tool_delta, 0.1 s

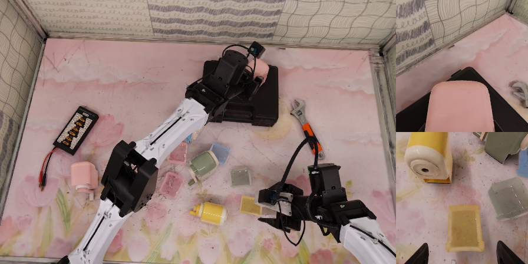R 177 842 110, -68 72 13, 19 1 98, 68. L 155 782 469, 58 55 60, 73 -3 -68, 54. Camera 911, 0 94 35, 100 0 0

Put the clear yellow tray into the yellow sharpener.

R500500500500500500499 L510482504510507499459
